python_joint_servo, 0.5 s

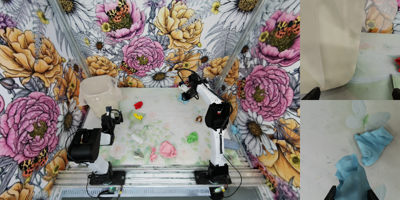R joints 6 135 126 -62 -8 -26, 533 -222 111, 31 17 -93, 55 -84 3, 37. L joints 2 92 20 56 -2 -2, 395 319 113, 96 6 -27, 6 -100 2, 94. Camera -128 56 880, 64 0 -77, 0 -100 -1
right.servo_j([0.109, 2.350, 2.198, -1.075, -0.132, -0.449])
right.gripper.move(0.037)
left.servo_j([0.035, 1.598, 0.347, 0.982, -0.033, -0.037])
left.gripper.move(0.094)

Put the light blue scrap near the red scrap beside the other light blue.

right.servo_j([-0.045, 2.497, 2.401, -1.132, -0.178, -0.558])
right.gripper.move(0.000)
